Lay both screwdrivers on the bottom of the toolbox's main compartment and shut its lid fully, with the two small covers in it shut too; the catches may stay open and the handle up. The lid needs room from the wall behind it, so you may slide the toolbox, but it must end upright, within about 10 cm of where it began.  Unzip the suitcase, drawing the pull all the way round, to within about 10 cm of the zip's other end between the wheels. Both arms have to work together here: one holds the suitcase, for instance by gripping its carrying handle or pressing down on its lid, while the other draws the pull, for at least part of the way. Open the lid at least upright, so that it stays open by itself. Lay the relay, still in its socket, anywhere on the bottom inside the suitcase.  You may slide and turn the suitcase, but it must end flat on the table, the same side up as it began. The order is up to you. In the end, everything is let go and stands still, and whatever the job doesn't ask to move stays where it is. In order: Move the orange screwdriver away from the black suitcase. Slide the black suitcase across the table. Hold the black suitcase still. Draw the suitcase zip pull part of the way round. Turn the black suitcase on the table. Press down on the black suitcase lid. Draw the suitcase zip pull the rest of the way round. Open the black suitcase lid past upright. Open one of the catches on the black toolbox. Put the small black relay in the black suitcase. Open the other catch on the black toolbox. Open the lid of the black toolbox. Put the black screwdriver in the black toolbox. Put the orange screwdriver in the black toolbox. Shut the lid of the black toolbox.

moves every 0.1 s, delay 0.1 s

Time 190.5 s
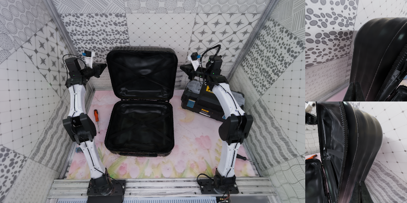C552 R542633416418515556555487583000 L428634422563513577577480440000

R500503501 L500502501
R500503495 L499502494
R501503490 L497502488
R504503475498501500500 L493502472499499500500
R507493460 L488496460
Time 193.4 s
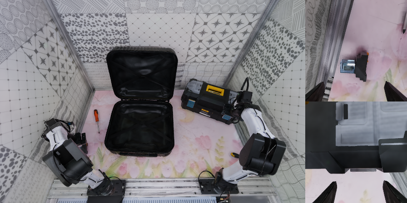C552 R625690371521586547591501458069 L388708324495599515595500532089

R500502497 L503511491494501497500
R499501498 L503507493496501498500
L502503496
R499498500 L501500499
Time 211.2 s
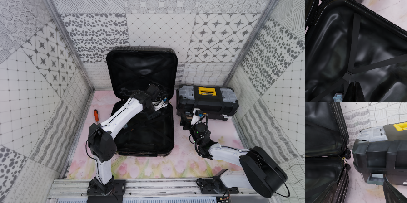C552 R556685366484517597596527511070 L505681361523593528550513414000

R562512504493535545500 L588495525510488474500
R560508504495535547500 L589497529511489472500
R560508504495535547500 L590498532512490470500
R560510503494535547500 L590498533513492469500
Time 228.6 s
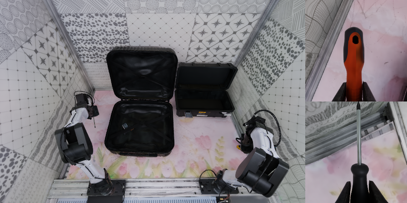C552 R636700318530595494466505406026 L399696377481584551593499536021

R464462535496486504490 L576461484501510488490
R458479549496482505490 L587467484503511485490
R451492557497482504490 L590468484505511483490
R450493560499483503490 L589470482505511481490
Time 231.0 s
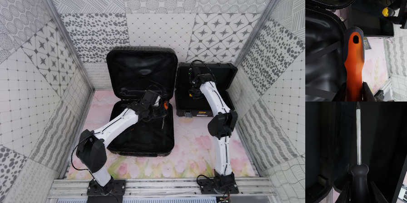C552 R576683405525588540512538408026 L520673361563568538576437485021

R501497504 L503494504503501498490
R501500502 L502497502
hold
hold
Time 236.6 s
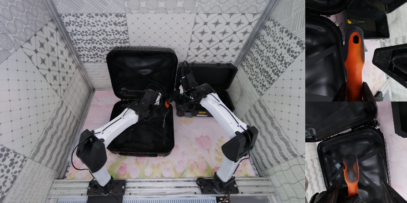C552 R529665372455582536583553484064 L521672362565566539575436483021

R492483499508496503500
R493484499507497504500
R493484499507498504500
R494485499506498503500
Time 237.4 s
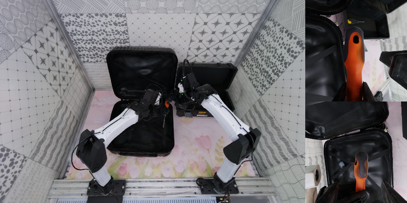C552 R527661372452578540582556490064 L521672362565566539575436483021

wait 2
R494509507500501501500
R488518514501502501500
R485527516
R484536517499503500500
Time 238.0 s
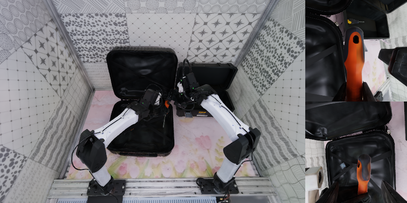C552 R525661373450576542581557492064 L521672362565566539575436483021

R486535516498502499500
R489529514
R493520510
R497515507
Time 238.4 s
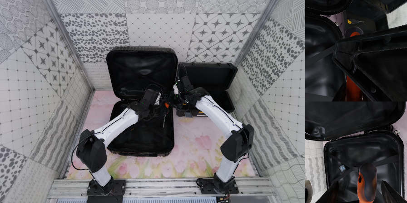C552 R521668376449576541581558493064 L521672362565566539575436483021

R502513502497501498500
R506513499496501497500
R506513498495501497460
R507514499496501497460
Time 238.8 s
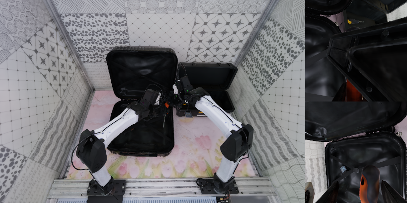C552 R521668376449575542581558493055 L521672362565566539575436483021

R503511499496501498460
R498509499498499499471 L501503500
R498508499498499499472 L501503500
R498508499498499499472 L501503500
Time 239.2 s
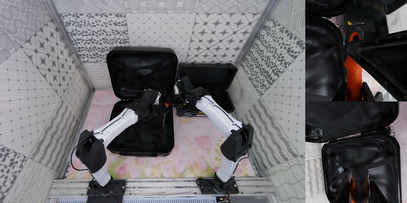C552 R522669376451577541582557491029 L521671362564565540575436483021

R498508499 L501503500
R498508499 L501502500
R498508499 L501502500
R499508499 L502502500
R499507499 L502502500
R500506499 L502501500
R500505499
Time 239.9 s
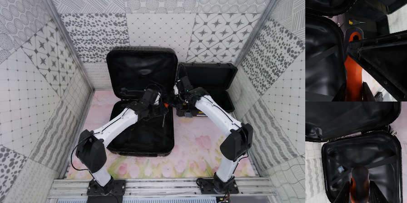C552 R522670376451577540582557491029 L520672362564566540576437484021

R501504499 L502499501
R501503499 L502499501
R501503499 L502498501
R501502499 L502498501
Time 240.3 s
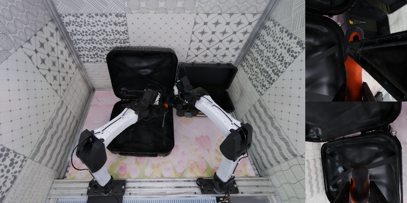C552 R522671377451577540582557490029 L520673362564566539576437484021

R501502499 L502497501
R501502499 L501497501
R500501499 L501497501
R500501499 L501497501
L501497501
L501497501
L501497501
L501497501
L501497501
L501497501
L501497501
L501497501
L501497501
L501497501
L501497501501500499535
L501497501501500499535
L500497500501500499528
R498495502500502503490 L503495500
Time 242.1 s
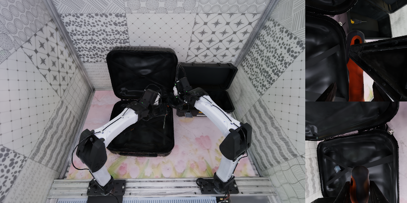C552 R523672376453579539584553492029 L520673362563567539577438484054

R498495502500502504490 L503495500
R498495502500502504490 L503495500
R497495502500502504490 L503495500
R497495502500502504490 L503495500
R497495502500502504490 L503495500
R497495502500502504490 L496489496
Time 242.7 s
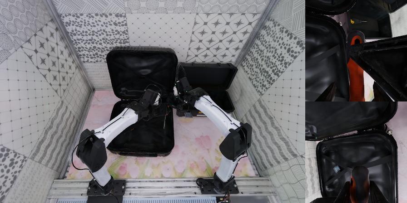C552 R523672376454580539584553491029 L520673362563567539576438484054

R497495502500502504490 L489483492
R509496507498507503490 L479474486
R522498511496512502490 L468466480
R549499520493523500490 L450469474498498502500
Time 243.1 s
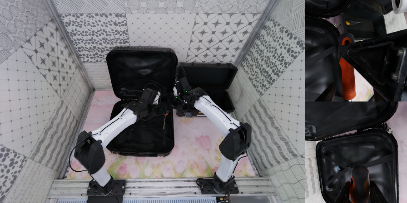C552 R523674375455581537584553488029 L520663360569560541571433478055

R572496529492533499490 L437482469494498506500
R592494536492541498490 L429496465489498510500
R599492536493545497490 L428505460487499511500
R600494532494545496490 L440514462485500511500
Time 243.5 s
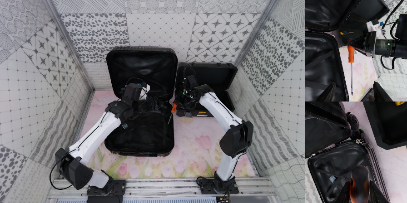C552 R545677383469587538577546457029 L503647355570553548569432474055

R601495529495546496490 L452518464484501511500
R602497529497545496490 L469525471484501510500
R603497529500545495490 L479528478485501509500
R603498529502543495490 L484526482486500508500
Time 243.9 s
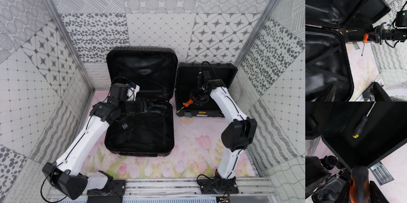C552 R573680392489592539555538425029 L495645350569556545570433475055

R603498528504542494490 L485524484487499508500
R600502528507539494490 L485523485488498508500
R597506526508537493490 L485522486488498507500
R572520526508528494490 L486520488489498507500
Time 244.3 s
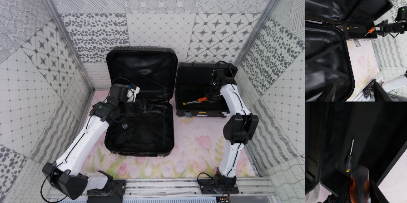C552 R597685398505593537530534411029 L494647349569558543571434476055

R549531530509520495490 L489518488491498506500
R529540531510513496490 L492514489492499505500
R518548531509509496490 L494511491494499504500
R516546532509508496490 L496509494495499503500
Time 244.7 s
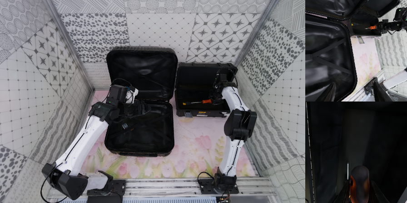C552 R609700403513593535517533407029 L492649347567562541573435480055

R515541533510507496490 L497506497497499502500
R516533532511507496490 L499503499
R517529529511507496490
R517518525510507496490
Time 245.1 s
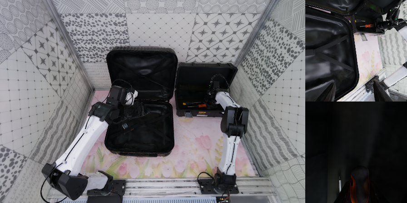C552 R608721410513593535516533407029 L491651346565566539575436483055

R517509521509507496490
R500500500500500500490 L500500500
R500500500
R501500497
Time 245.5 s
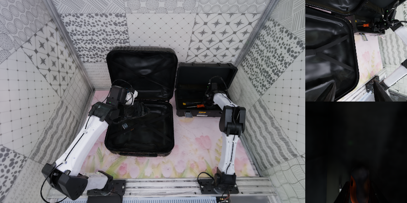C552 R607722412514592538518535408029 L491651346565566539575436483055

R502500497
R504500498
R505500498
R505500498
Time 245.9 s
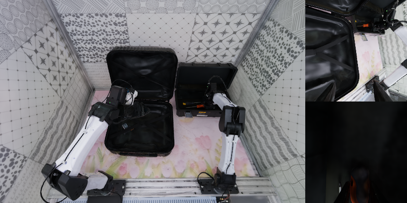C552 R606722412513592537518535408029 L491651346565565539575436483055

R506500498
R506500498
R506500499
R506500499
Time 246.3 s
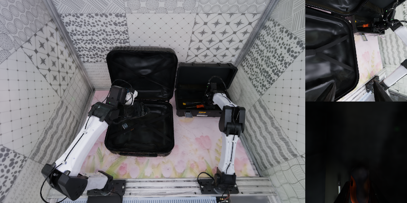C552 R606722411513592537518534408029 L491651346565565539575436483055

R505500500
R503500500
R503500500
R503502502
R503503505
R503505507
R503507508
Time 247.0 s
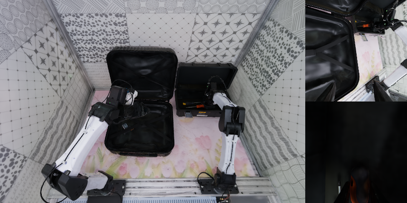C552 R606722412512592536518534407029 L491651346565565539575436483055

R503507506
R503507503
R503506502501500499516
R503507502501500499516
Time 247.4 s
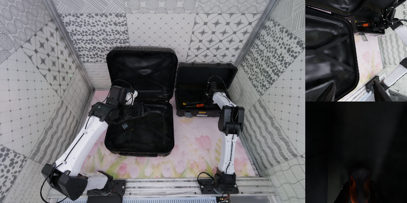C552 R606722413512592536518534408029 L491651346565565539575436483055

R503507502501500499515
R503503502
R503502502
R503502502
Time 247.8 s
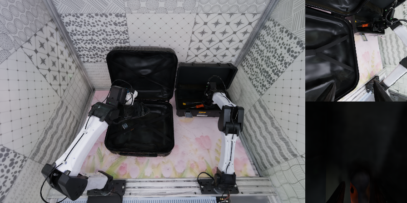C552 R606723413512593536518533407043 L491651346565565539575436483055

R503491500
R503479499
R503463496
R503448494
R503423494504501499500
R502402494506500499500
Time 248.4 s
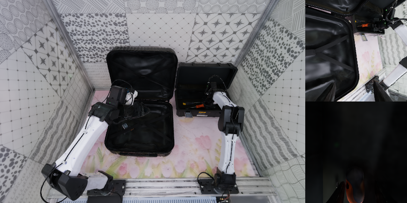C552 R606720411512594531517529406043 L491651346565565539575436483055

R496387503516503498508
R491384508524505498508
R483395517533507501505
R477402529541508502500
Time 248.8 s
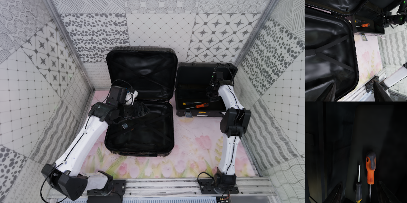C552 R605691413513588546513544411051 L491651346565565539575436483055

R472409541548507505500
R471410549552505506500
R473407552555502508500
R474401551556500509500
